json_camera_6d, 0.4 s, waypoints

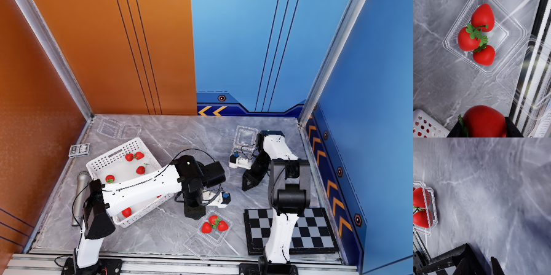R 158 198 925, -38 78 49, 50 -27 82, 22. L -35 257 791, 5 70 71, 8 70 -71, 37. Camera 920, -1 -64 -77
{"right": {"position": [0.158, 0.198, 0.925], "rotation": [-0.774, -0.561, 0.294, 0.504, -0.266, 0.822], "gripper": 0.022}, "left": {"position": [-0.035, 0.257, 0.791], "rotation": [0.995, -0.095, 0.024, 0.084, 0.703, -0.706], "gripper": 0.037}}

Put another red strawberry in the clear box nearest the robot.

{"right": {"position": [0.159, 0.198, 0.924], "rotation": [-0.775, -0.562, 0.289, 0.500, -0.266, 0.824], "gripper": 0.022}, "left": {"position": [0.020, 0.279, 0.772], "rotation": [0.958, -0.270, 0.097, 0.258, 0.661, -0.705], "gripper": 0.026}}
